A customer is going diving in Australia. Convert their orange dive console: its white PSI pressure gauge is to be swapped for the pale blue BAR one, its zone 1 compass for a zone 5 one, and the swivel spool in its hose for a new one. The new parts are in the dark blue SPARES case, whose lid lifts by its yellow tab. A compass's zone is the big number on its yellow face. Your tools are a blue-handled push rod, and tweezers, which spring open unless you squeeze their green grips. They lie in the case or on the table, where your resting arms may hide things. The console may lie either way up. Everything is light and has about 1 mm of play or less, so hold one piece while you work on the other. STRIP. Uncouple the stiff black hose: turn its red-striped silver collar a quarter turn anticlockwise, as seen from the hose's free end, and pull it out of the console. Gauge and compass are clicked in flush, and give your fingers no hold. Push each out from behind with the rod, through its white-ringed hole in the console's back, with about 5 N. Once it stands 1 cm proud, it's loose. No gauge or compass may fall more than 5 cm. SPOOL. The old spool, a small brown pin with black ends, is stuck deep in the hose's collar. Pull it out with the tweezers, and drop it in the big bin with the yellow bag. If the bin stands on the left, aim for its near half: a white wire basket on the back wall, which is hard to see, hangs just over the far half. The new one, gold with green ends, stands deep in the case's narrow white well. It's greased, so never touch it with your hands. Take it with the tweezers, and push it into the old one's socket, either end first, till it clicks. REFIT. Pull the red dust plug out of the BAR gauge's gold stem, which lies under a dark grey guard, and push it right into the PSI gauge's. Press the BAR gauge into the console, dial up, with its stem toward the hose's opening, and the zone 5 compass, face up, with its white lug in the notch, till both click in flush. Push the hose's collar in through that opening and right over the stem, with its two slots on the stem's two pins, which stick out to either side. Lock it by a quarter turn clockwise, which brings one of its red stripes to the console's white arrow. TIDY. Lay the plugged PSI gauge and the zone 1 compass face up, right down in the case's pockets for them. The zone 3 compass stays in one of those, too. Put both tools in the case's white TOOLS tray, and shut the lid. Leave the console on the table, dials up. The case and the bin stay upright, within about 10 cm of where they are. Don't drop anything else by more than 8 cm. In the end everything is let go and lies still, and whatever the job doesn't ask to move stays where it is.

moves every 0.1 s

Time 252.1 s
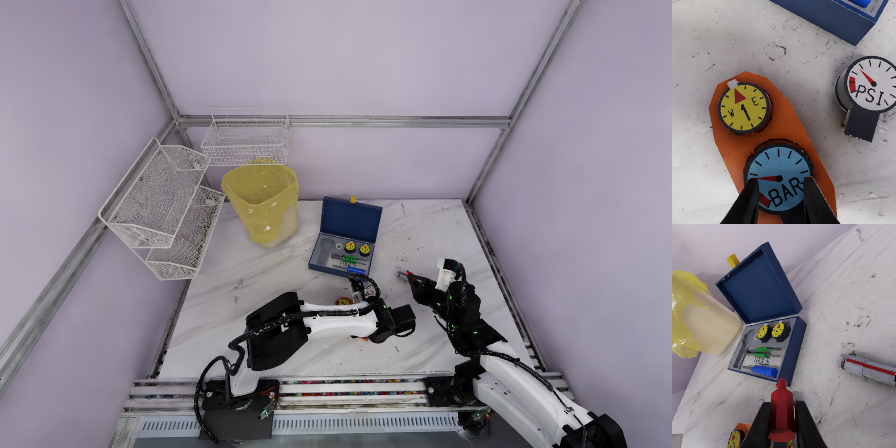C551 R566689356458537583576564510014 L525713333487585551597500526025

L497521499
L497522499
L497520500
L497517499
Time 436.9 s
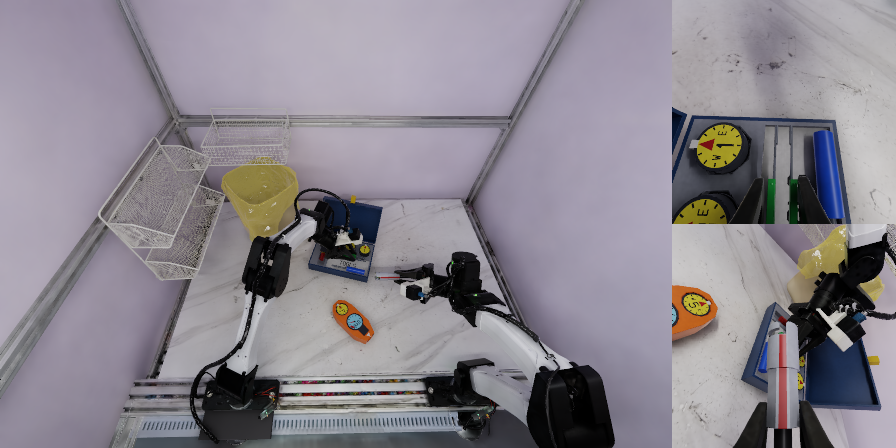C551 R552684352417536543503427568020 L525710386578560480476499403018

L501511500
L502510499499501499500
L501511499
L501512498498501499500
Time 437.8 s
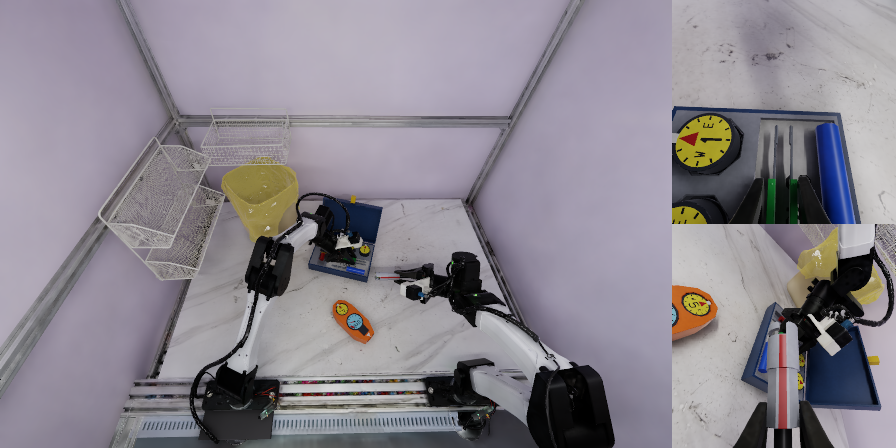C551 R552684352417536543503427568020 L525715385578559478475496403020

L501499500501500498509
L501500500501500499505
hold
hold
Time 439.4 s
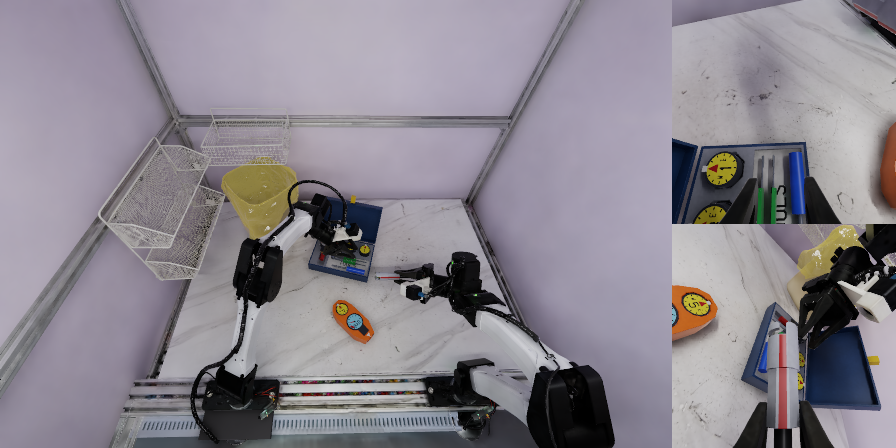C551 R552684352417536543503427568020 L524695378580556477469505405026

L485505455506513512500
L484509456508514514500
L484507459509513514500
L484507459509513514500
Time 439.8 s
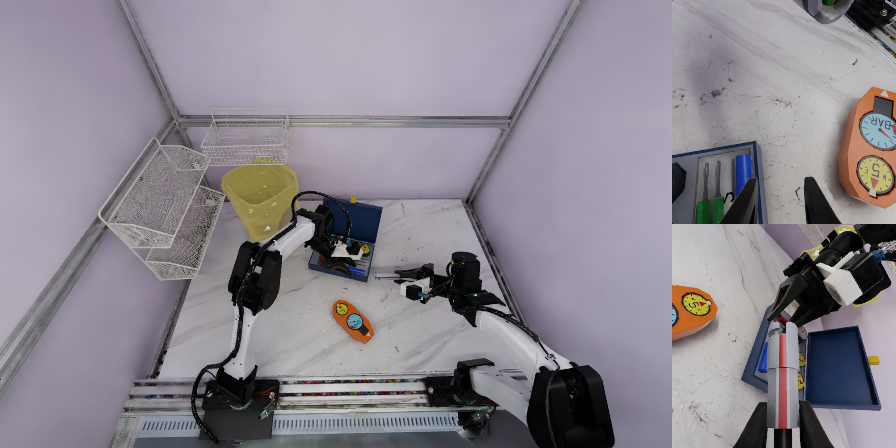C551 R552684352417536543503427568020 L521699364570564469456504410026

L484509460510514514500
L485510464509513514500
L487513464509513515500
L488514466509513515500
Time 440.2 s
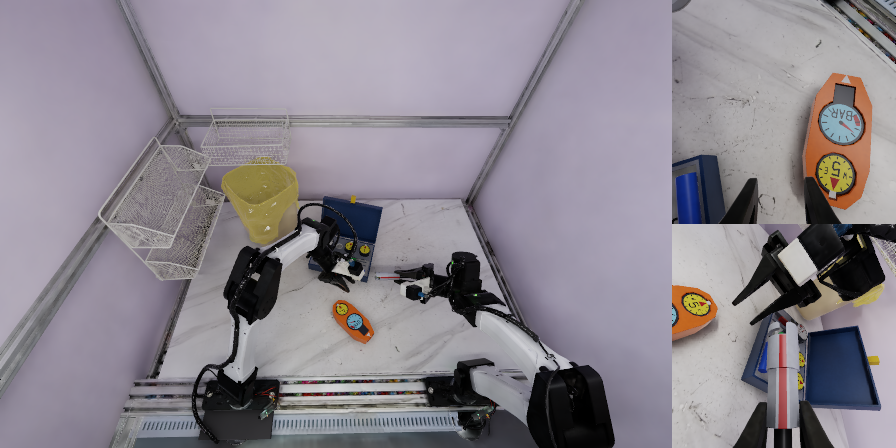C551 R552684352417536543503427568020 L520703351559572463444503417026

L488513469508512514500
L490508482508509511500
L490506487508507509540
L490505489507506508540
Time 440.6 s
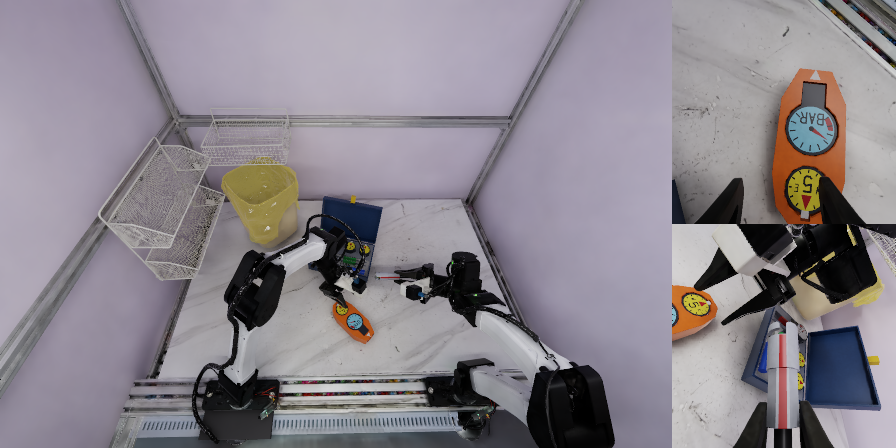C551 R552684352417536543503427568020 L519707343548578460436500423055

L490505488507506508540
L492503490507505508528
L493502491506505507518
L493501493506504506505
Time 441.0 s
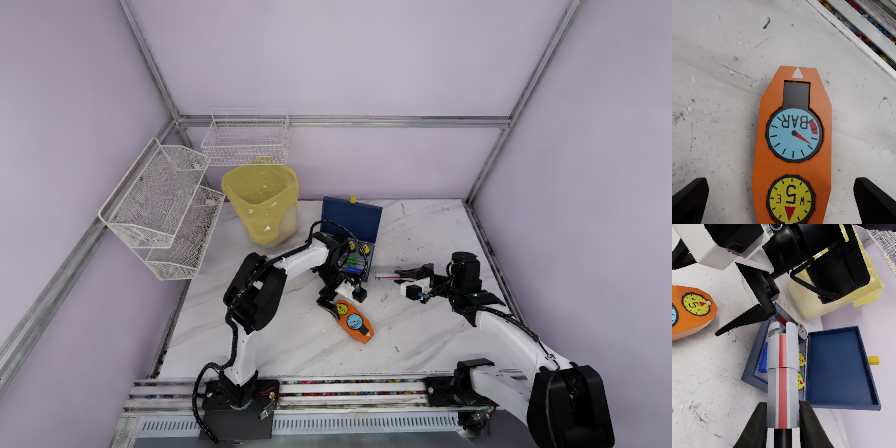C551 R552684352417536543503427568020 L518710339543580459433498426092

L492500495506504506500
L492500495506504506500
L493500495506504506500
L493499496505503505500
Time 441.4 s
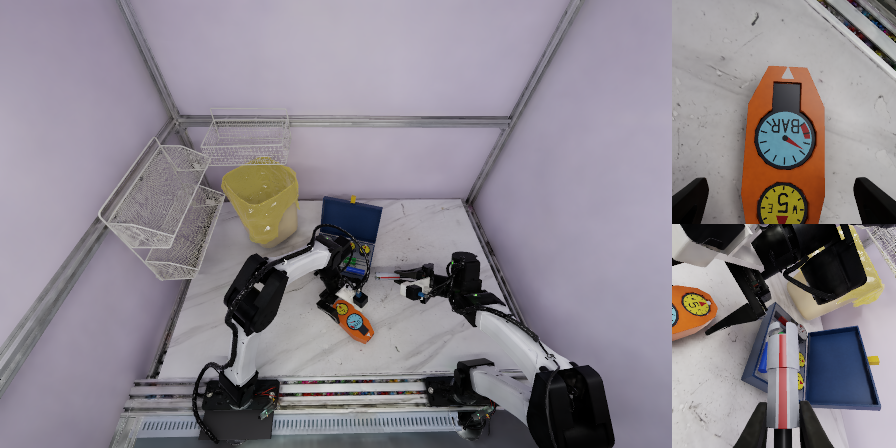C551 R552684352417536543503427568020 L518711336539582459430497428092

L493498499505502504500
L493496501505501503500
L493495502505501503500
L493495502504501503500
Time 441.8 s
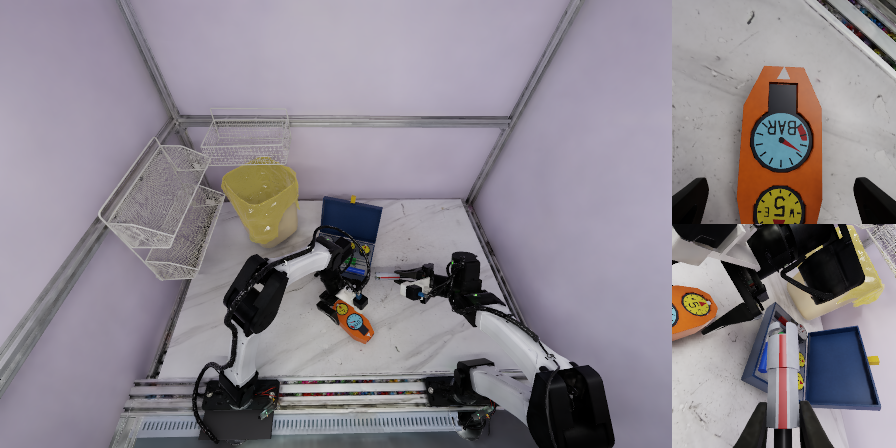C551 R552684352417536543503427568020 L518711336539583459430498429092

L493495502504501503500
L494496501503501503500
L495497500502501503500
L496499499
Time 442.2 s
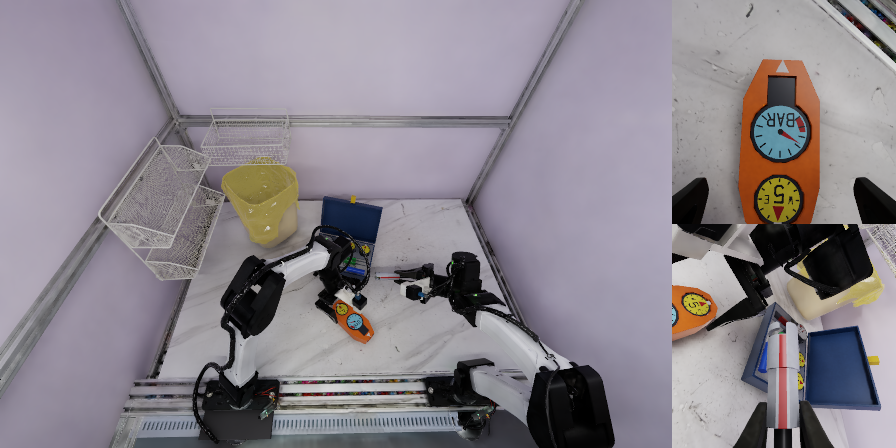C551 R552684352417536543503427568020 L517710337537585462429499429092

L498500499
hold
hold
L502499501
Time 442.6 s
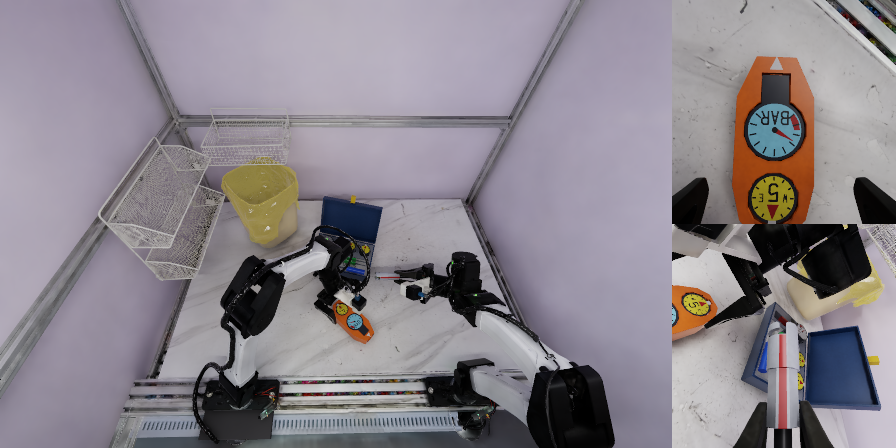C551 R552684352417536543503427568020 L516710336535585462429497429092

L502499501
L502499501
L502500501
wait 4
L503509499
L505518498
L504518498
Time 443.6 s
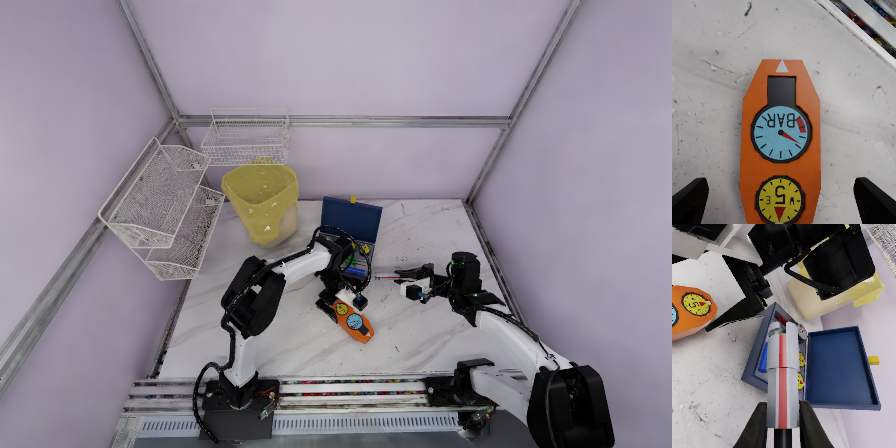C551 R552684352417536543503427568020 L517711336536586463428500430092

L503524497
L502526497498500501500
L502529496497500501500
L501525496497499502500
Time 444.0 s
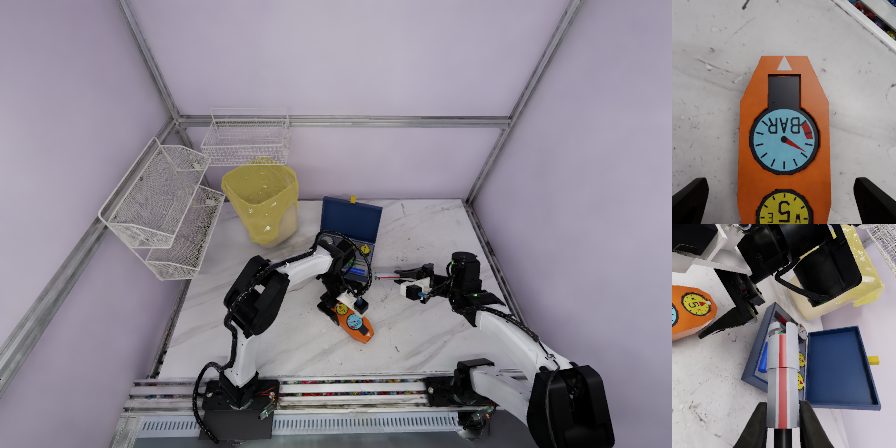C551 R552684352417536543503427568020 L518715336536586463428501431092

L501523496497499501500
L501520496497499501500
L501522496497499502500
L500522495496499502500
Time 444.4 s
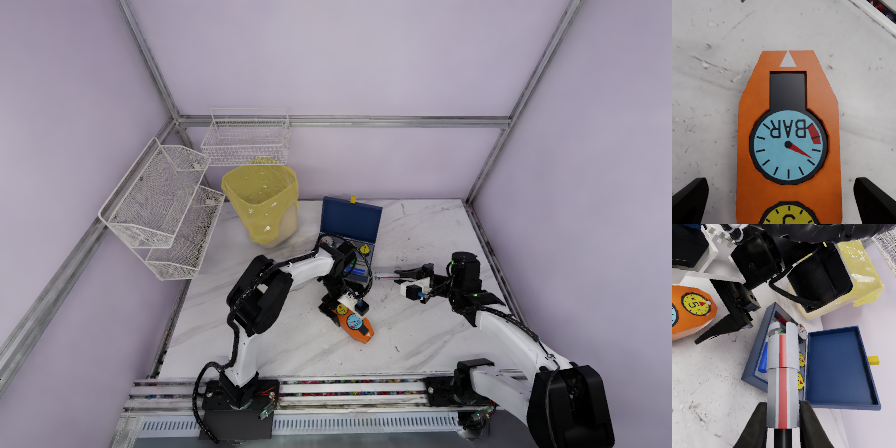C551 R552684352417536543503427568020 L520718336537586464427502431092

L500522494496499502500
L499522494496499502500
L499519494497499502500
L498516495497499502500
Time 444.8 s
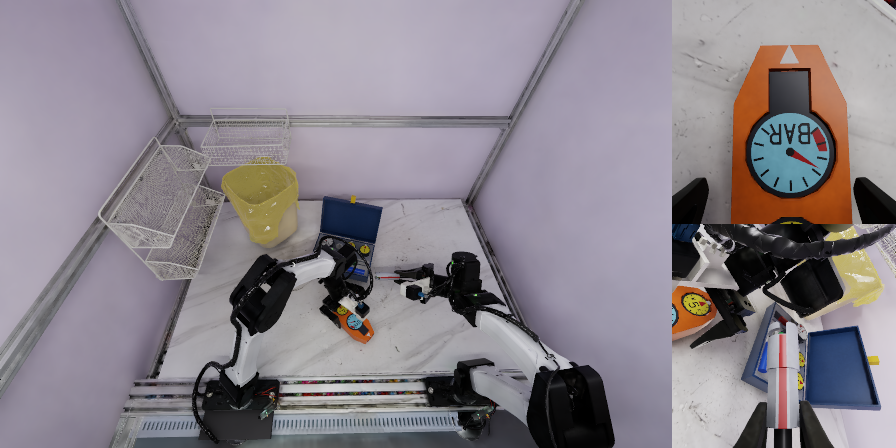C551 R552684352417536543503427568020 L520720336536586463427502432092

L498513495497499502500
L497513496496499502500
L497513495496499502500
L497513495496499502500
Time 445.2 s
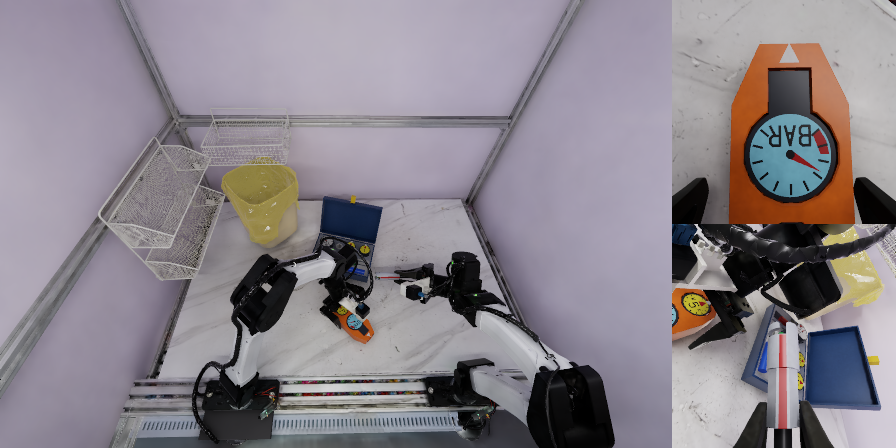C551 R552684352417536543503427568020 L520722336536586463427501432092

L497510496497499502500
L498506497
L500502499
hold
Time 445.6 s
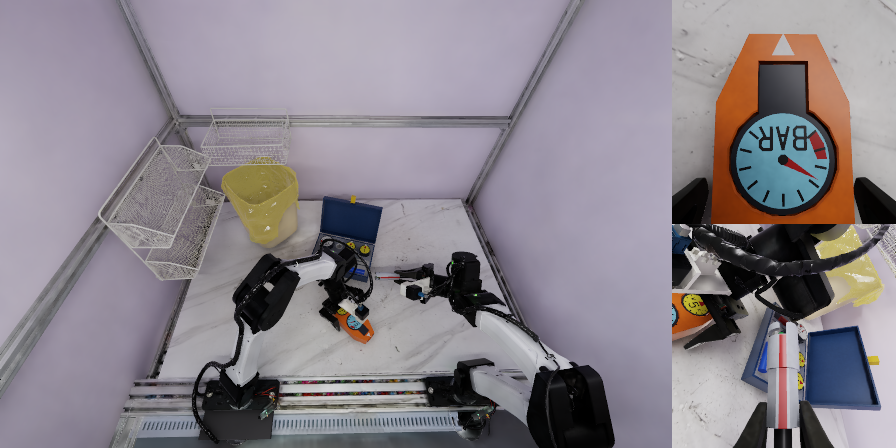C551 R552684352417536543503427568020 L519723335535585462428499431092

hold
L500500499499499500460
L500500499499500500460
L500500499499500499460
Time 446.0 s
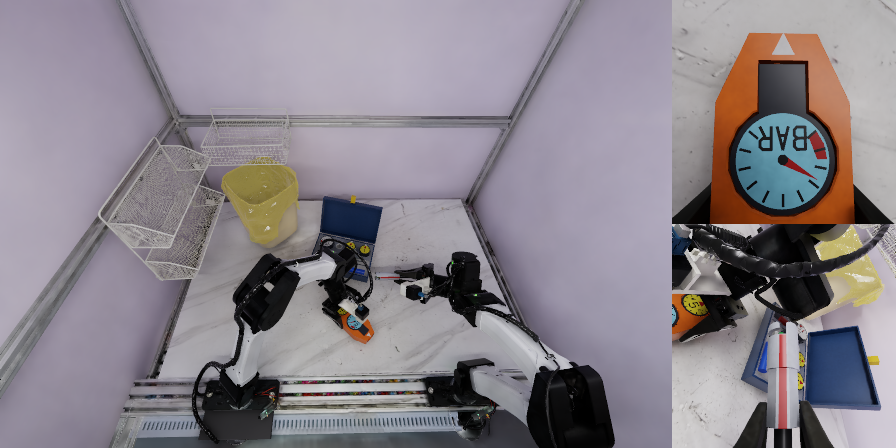C551 R552684352417536543503427568020 L519724335535585461428498431068

L500500499500500499460
L500500499500500499460
L501500499500500499460
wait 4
R508512499504500499490 L500490499499500500490
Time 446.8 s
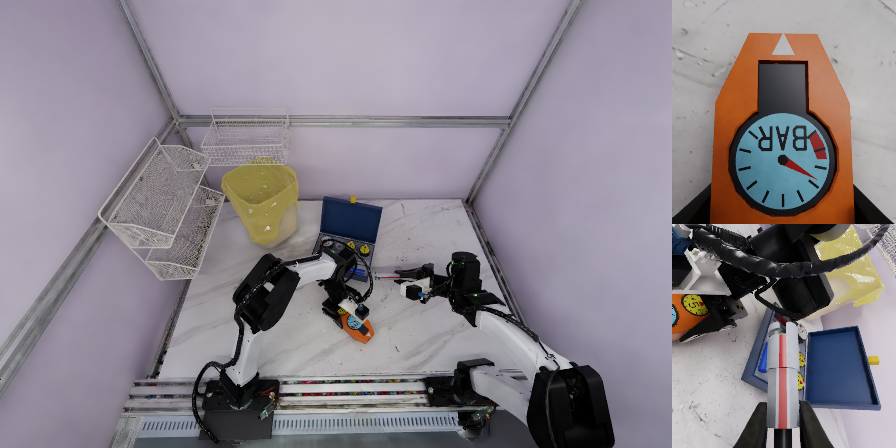C551 R552684352417536543503426567020 L519724335535585461428498431068

R517525498508500497490 L499479500499499500490
R523537495511499496490 L498469500
R518534491509497497490 L499468500
R510531490511494497490 L495462506496493500490
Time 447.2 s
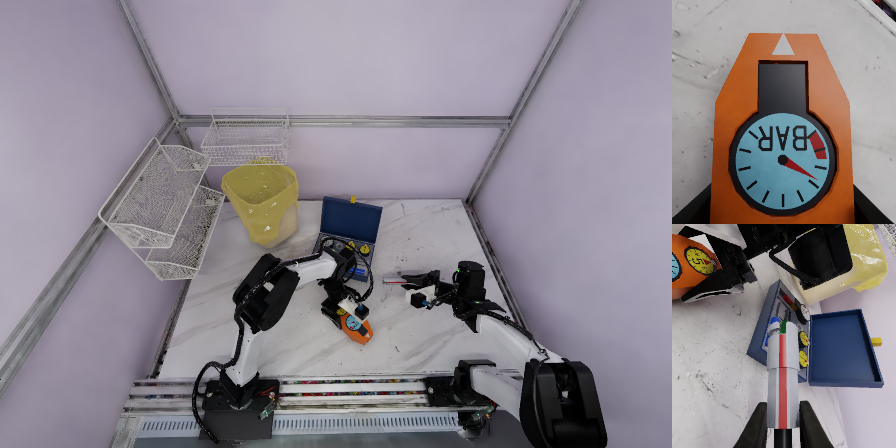C551 R559693353421536549502421562020 L518722334533585459428494431068

R505528490513493497490 L490457511494487501490
R493523490510494498490 L484454515491481502490
R481515490507495499490 L481452516489478502490
R482504494506496500490 L483452513487477502490
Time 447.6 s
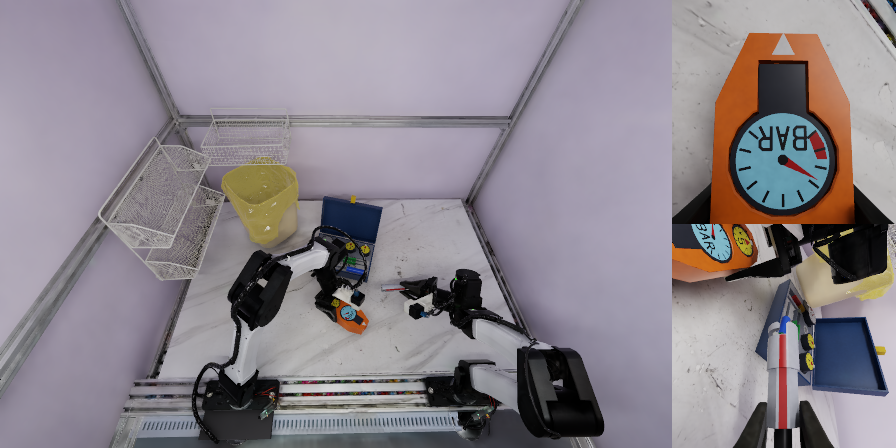C551 R557698351419534548497416554020 L512717339535584457442483420068

R490503497503499501490 L486452510486477501490
R499506499 L491455507486477501490
R500509497 L495457506485476502490
R501511496496501500490 L501460505485476502490
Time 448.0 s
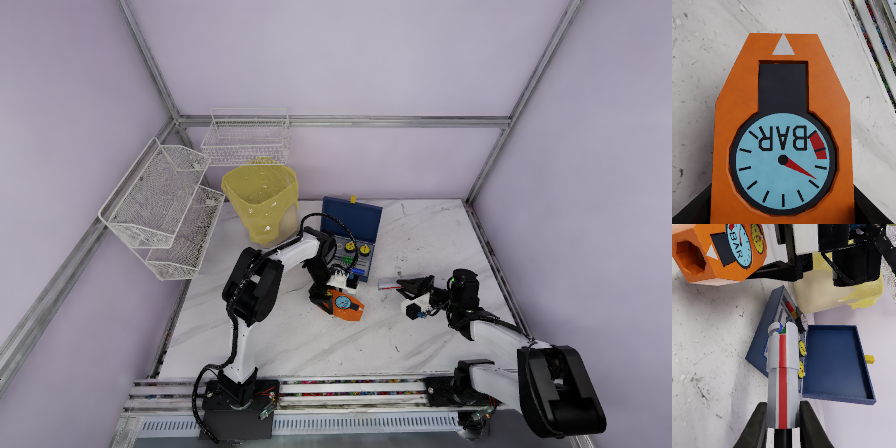C551 R556697351419531549497414550020 L508711343540580455463469412068

R501511495496501500490 L505462506485476502490
R501510495496501500490 L509467505485477502490
R500506497 L511471504486478501490
R500502499 L512475503487481501490
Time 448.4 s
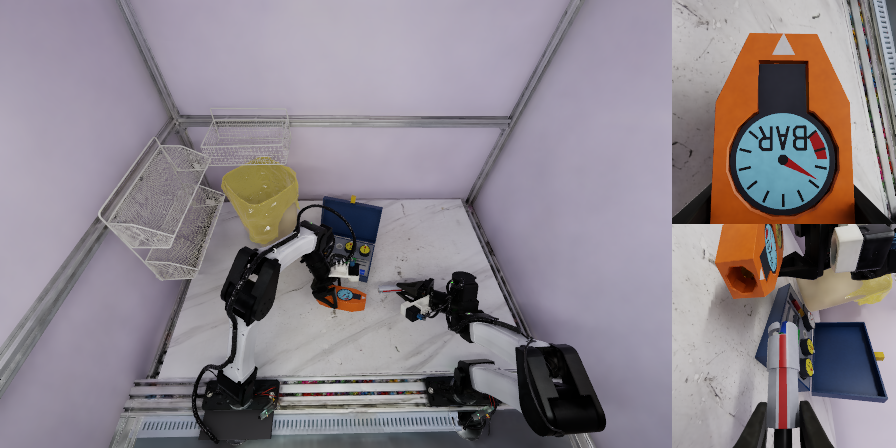C551 R556699350419533549498415553020 L509707345545577455484458411068

L512478503488482501490
L512479505489483500490
L513480506490484500490
L512481506492487499490
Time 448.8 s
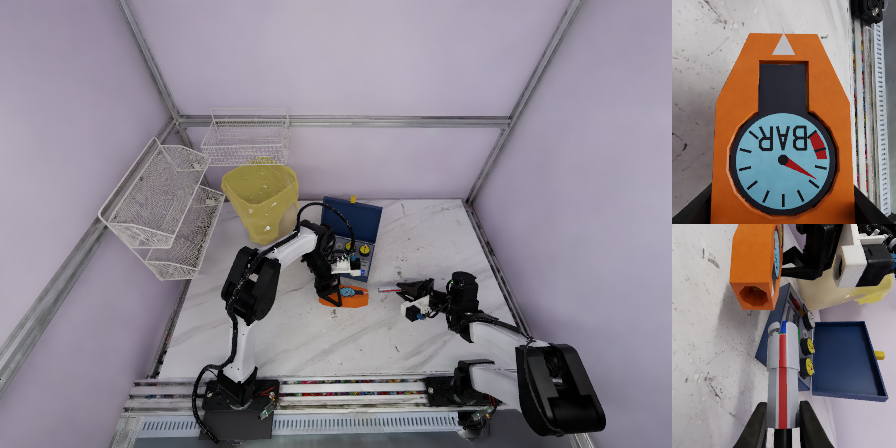C551 R556699350419533549498416553020 L511705345548575455500449414068

L511482506495491497490
L509482504497494496490
L508483504499497495490
L508483504500498495490
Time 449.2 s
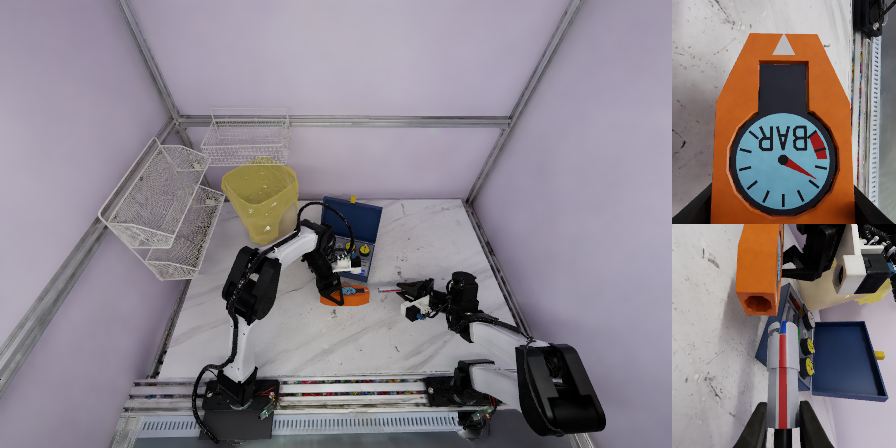C551 R556699350419533549498416553020 L512705345550574455505445416068

L507484504501499495490
L506485503500499495490
L503490500500499497490
L501493499
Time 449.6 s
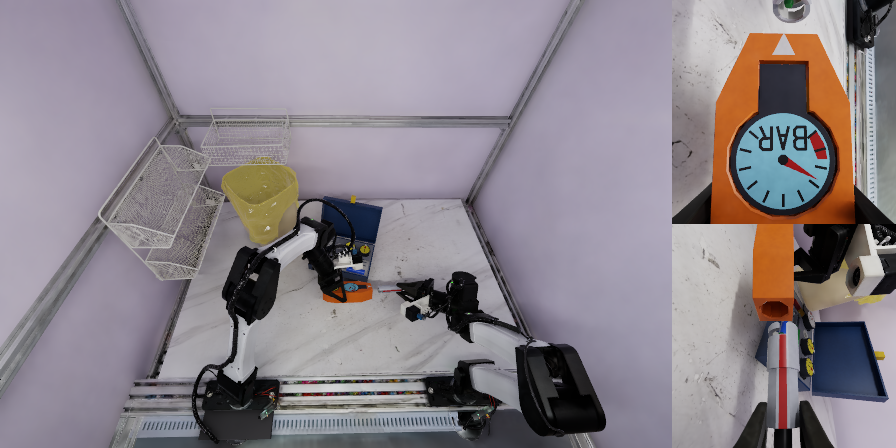C551 R556699350419533549498416553020 L514702347553572456504446416068

L499496499
L499496499
L499496500
L499497500
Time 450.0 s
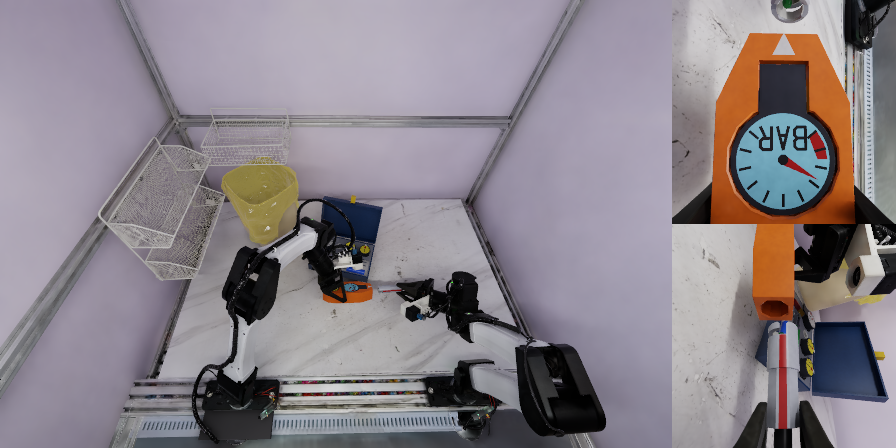C551 R556699350419533549498416553020 L514702346553572455504445417068

L499497500
L499497500
L499497500
L499498500
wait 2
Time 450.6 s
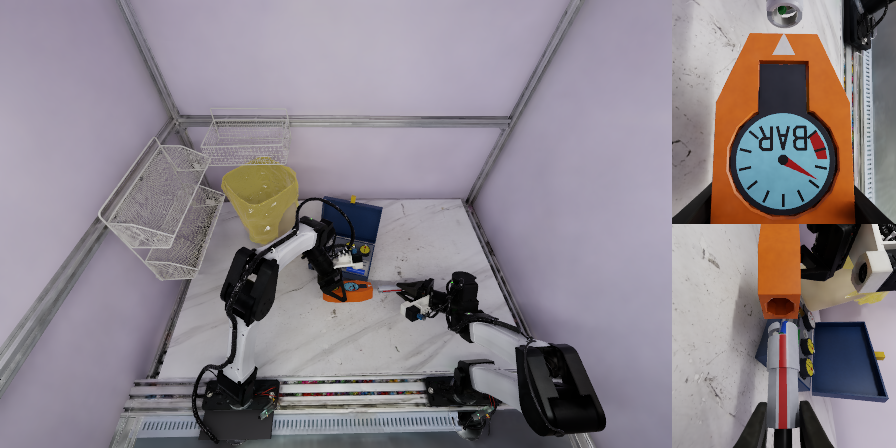C551 R556699350419533549498416553020 L514701346554572456504446416068

L499502500
L499502500
L500502500
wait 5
R496501499
R493501499
R492501500
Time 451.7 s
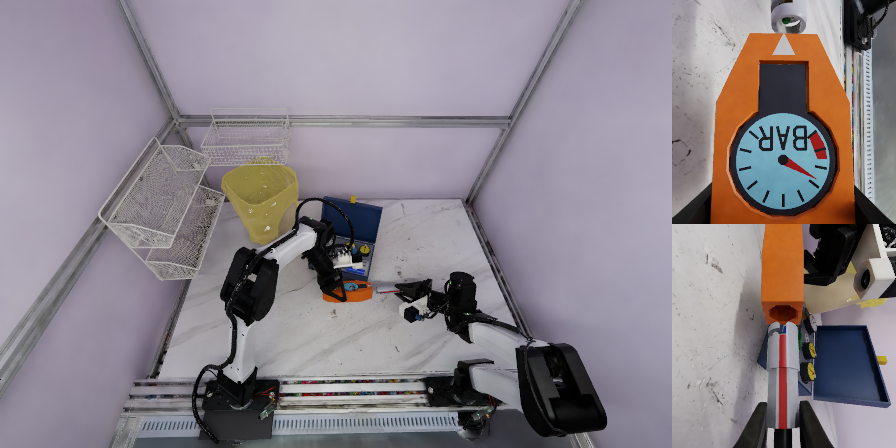C551 R554699349418533547497416554020 L514701346554572456504446416068

R494501502
R494502503
R494503502
R496502503
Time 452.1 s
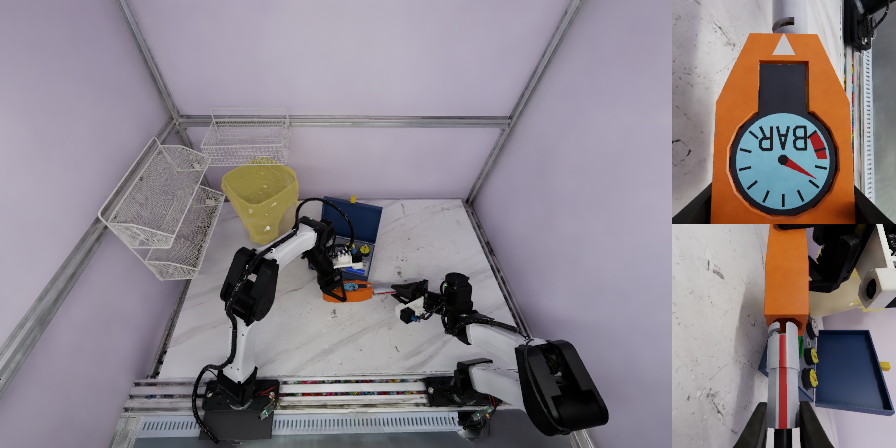C551 R552700349418534547496416554020 L514701346554572456504446416068

R499501504500503500490
R501500504501503500490
R501500503
R501500503
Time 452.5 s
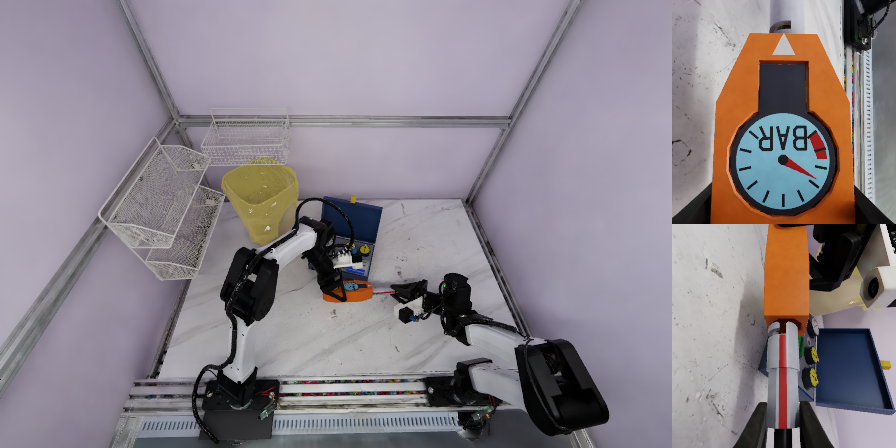C551 R551700349419534548497416554020 L514701346554572456504446416068

R501500503
R501500502
hold
hold
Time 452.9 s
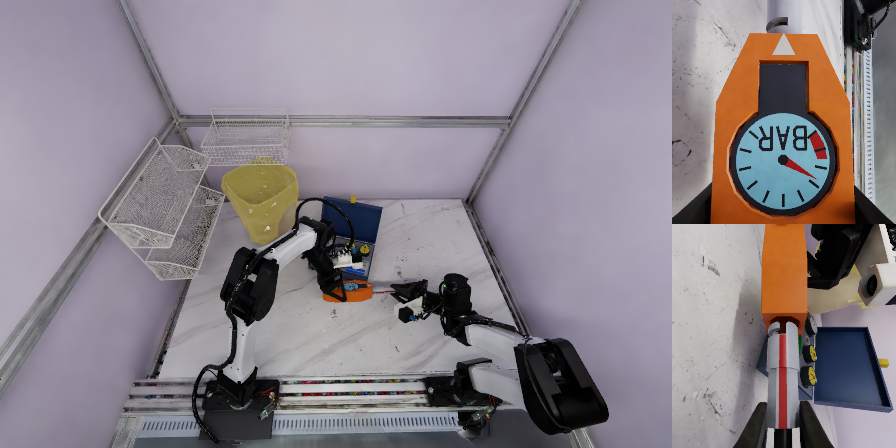C551 R551700350419533549497415553020 L514701346554572456504446416068

hold
hold
R497500500
R494500500
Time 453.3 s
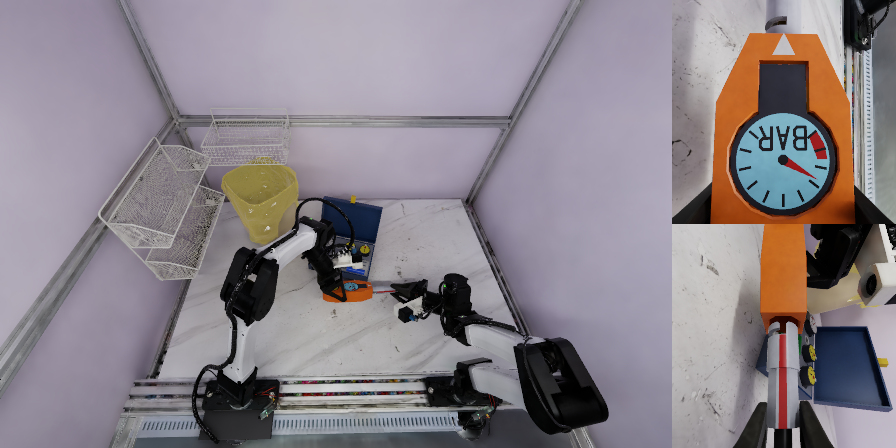C551 R551700350419533549497415553020 L514701346554572456504446416068

R492500500
R492499501
R495499501
R497500500
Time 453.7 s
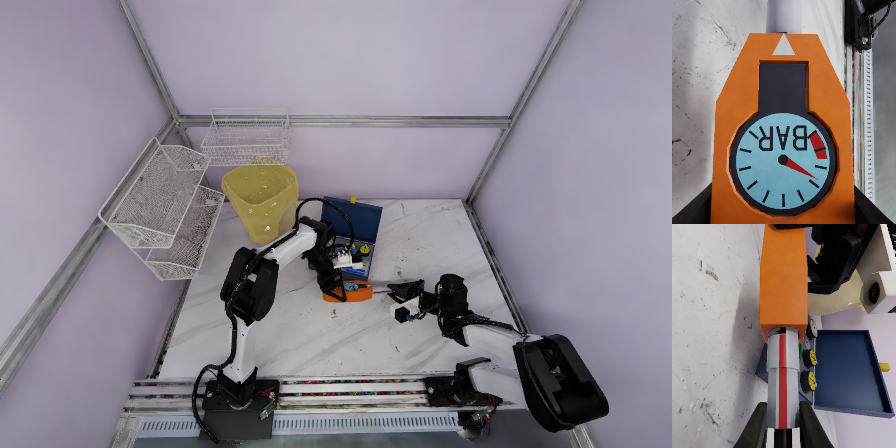C551 R549700350419533549497415553020 L514701346554572456504446416068

hold
hold
hold
hold
R496500500
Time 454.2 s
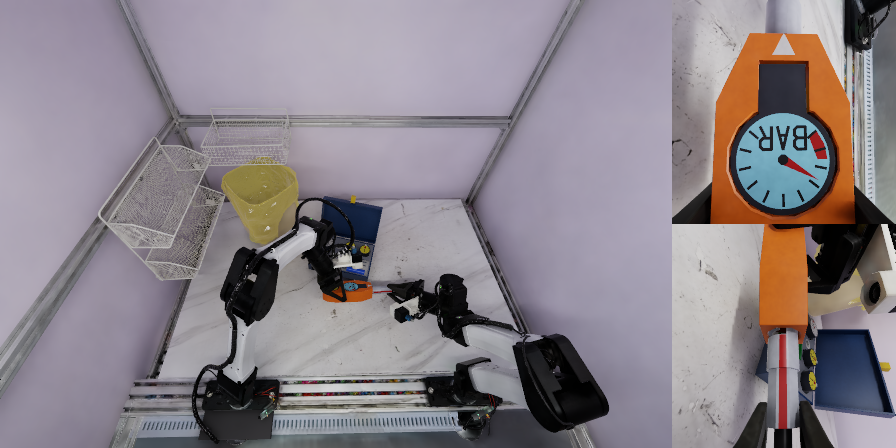C551 R549700350420533549497415553020 L514701346554572456504446416068

R492499500
R489500500
R489500500
R489500501
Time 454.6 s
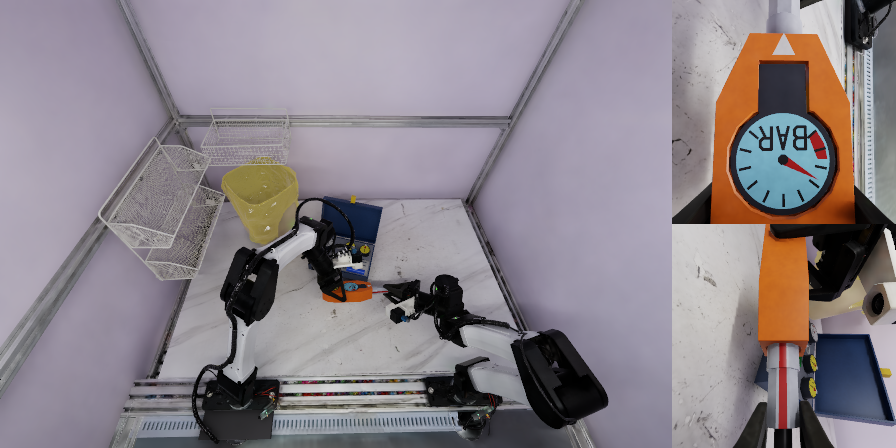C551 R545700349419533549497415553020 L514701346553572456504446416068

R490500501
R492499501
R492499501
R492499501
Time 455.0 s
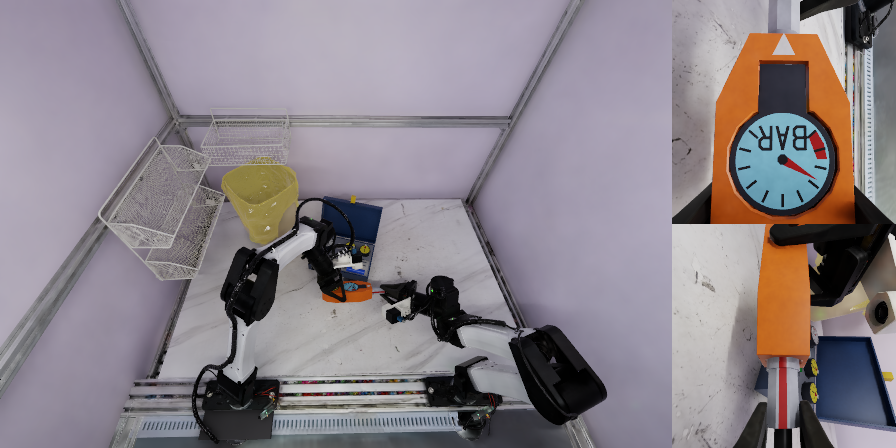C551 R543700349420533549497415553020 L513701346553573456505446416068

R492499501
R494499501
R496498502
R497498502
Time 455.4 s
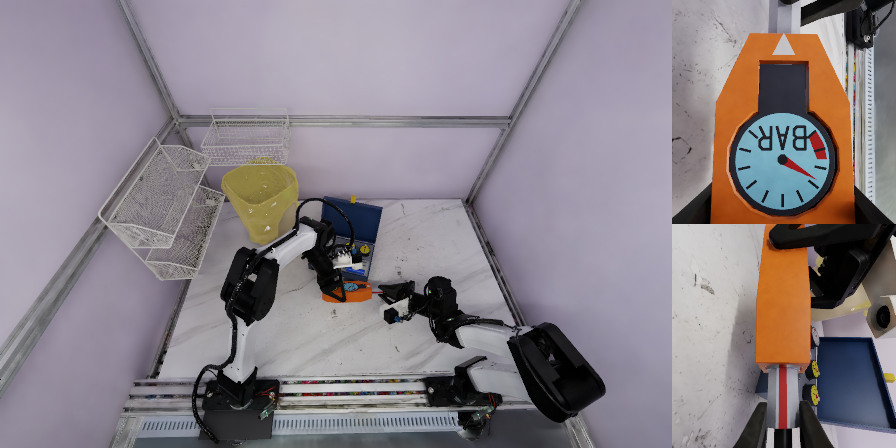C551 R542701349420533550498415553020 L513701346553573456505446416068

R497498501
R497498501
R497498501
R497498501
R498498501
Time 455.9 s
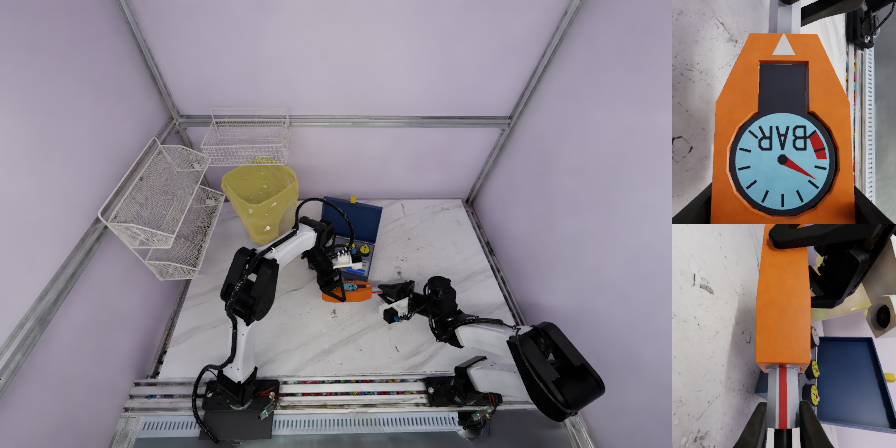C551 R542701349420534550498415553020 L513701347553573456505446416068

R498498501
R499498500
R499498500
R499498499
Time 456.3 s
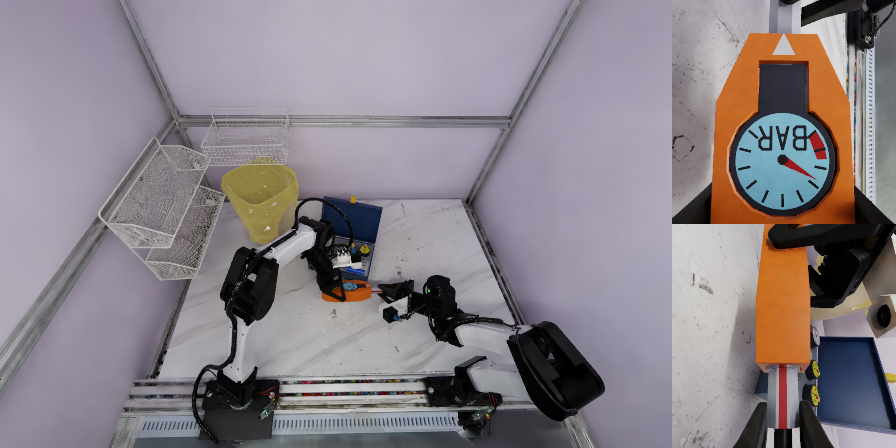C551 R541701350420534550497416554020 L513701347553573457505446416068

R499498499
R499498499
R499498499
R499498499
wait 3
R499499499493499501490 L501499500504500499490
R499499499485499501490 L501499500507500500490
R499499499478499501490 L501499500511501500490
R499496499476500502490 L501495502515501500490
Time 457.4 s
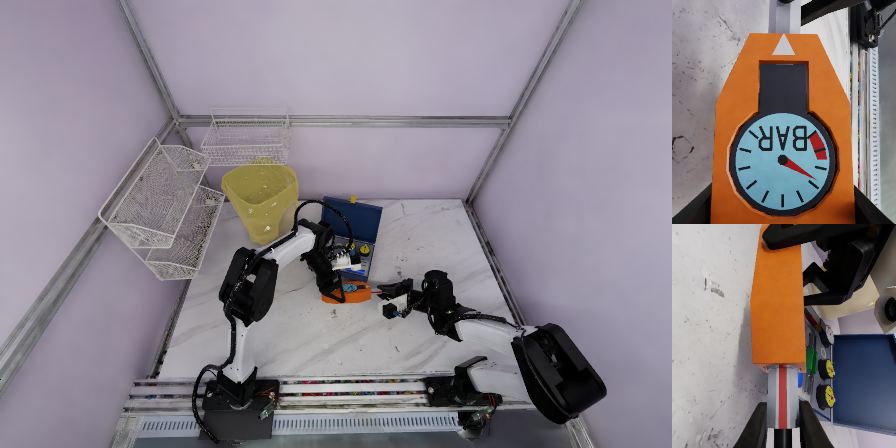C551 R541702350421542544495424565020 L513703347554573459505448415068

R500495499474500502490 L501493502518501501490
R500497498473501502490 L501494502519501502490
R501499497472501501490 L502496502519501503490
R501501498471502501490 L501498503518501503490
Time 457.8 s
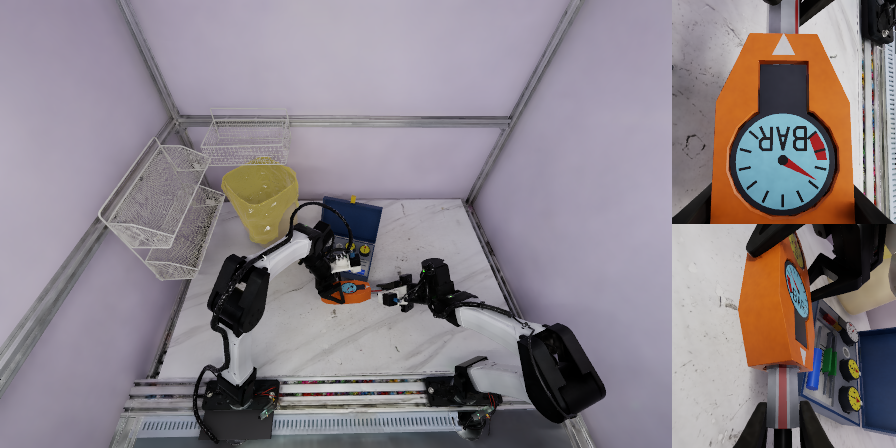C551 R541700349421552531494442581020 L512702346554578468505459409068

R501502499471502501490 L501499504518501503490
R501501499471502501490 L501498504519501503490
R502500499472502501490 L501497504519500503490
R502499499472503501490 L501496504520500503490
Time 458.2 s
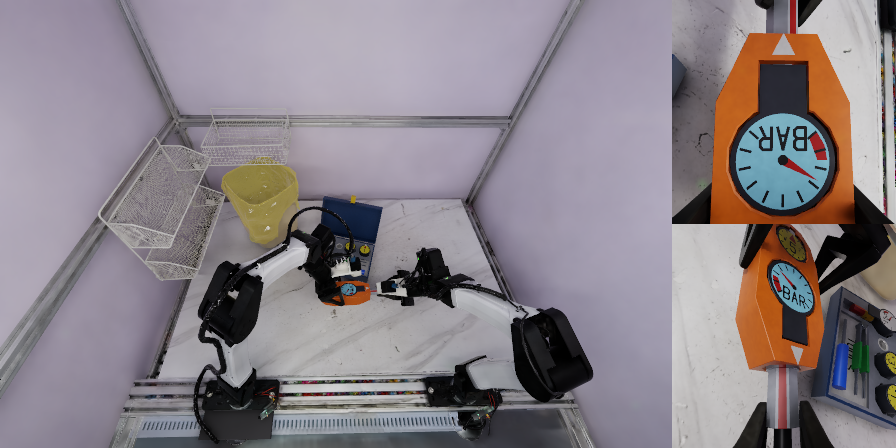C551 R541701349422560516493466594020 L512702346553582478506471405068

R501499499472502501490 L502496505520501503490
R501499499472503501490 L502496506520501503490
R501498500472503502490 L503496507520500502490
R502497499472503502490 L503495506520500502490
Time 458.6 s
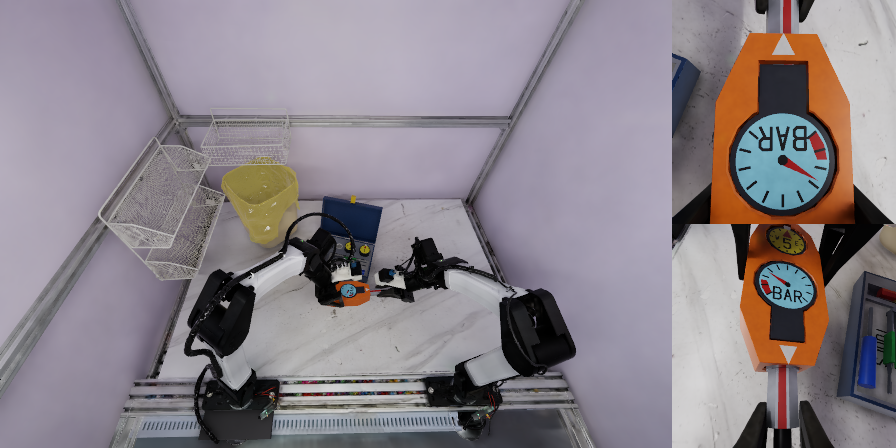C551 R540701348423564500493492599020 L512703346552585489506484401068

R501497500479503502490 L503494506516500502490
R501496500487503503490 L503494507512500501490
R504496500493503503490 L503494506509501501490
R506497501495502504490 L502495506509500501490
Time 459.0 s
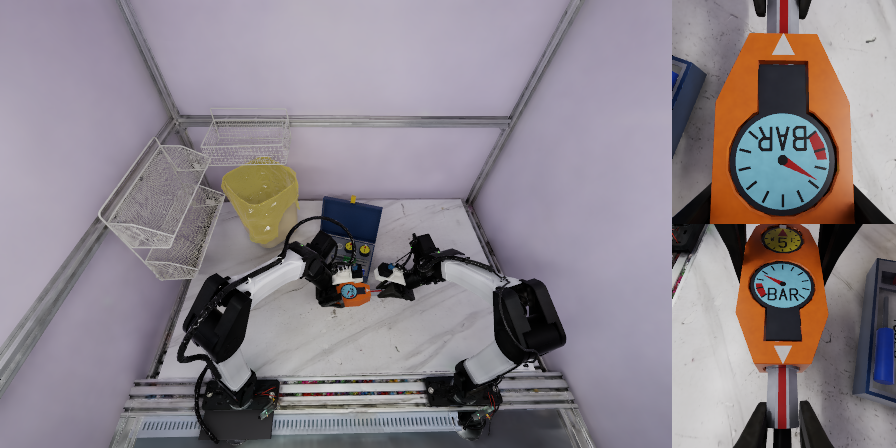C551 R541701348424565493494504600020 L512703346551586493505489401068

R508496502496502504490 L501494507509500501490
R509497503497502503490 L500495507508500501490
R507498503497501503490 L498496506507499502490
R506500502497501502490 L497498505505499502490
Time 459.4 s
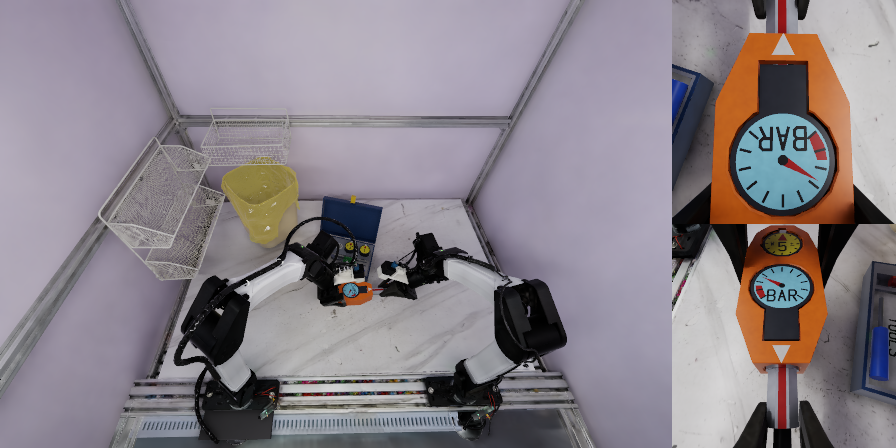C551 R542700348422563493494504600020 L514701346552585497504494400068

R505502501497502501490 L496499504503499502490
R505503501497502501490 L496501503
R505503501497502501490 L497501503
R505503500496502501490 L497502503
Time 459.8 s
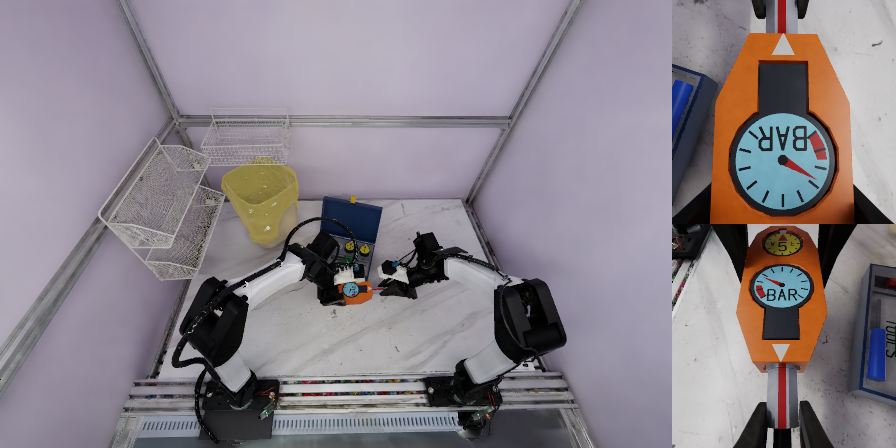C551 R542700349422562493494504600020 L514701347552586499504496400068

R504503500496502500490 L497501502
R503502499497501500490 L497501501
R502502499 L497501500
R502502499 L497501500
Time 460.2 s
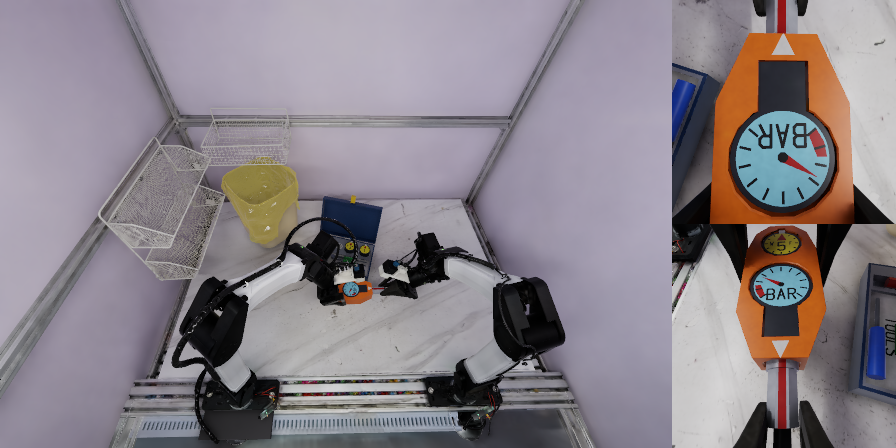C551 R543700349421561493495505600020 L514701347552586499504497400068

R502502499 L498501500
R502501499
R502501499 L499501499
R502501499
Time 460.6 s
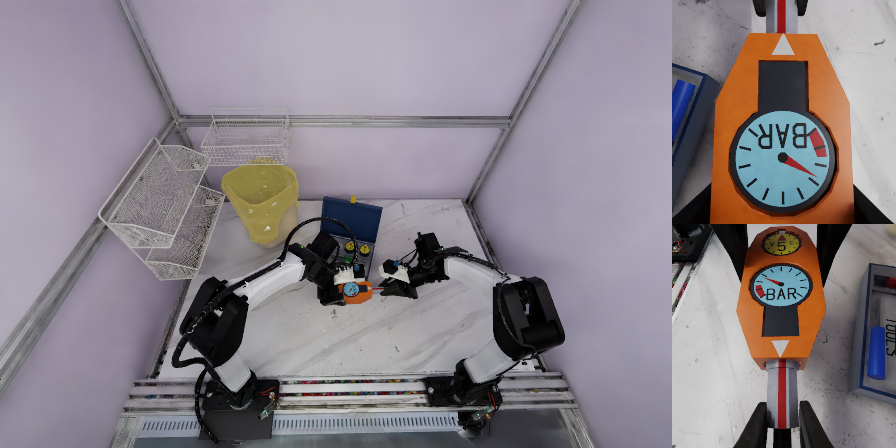C551 R543700349421561493494505600020 L514701347552586499504497400068

R502501499
R502501499 L498501499
R502501500
R501502500
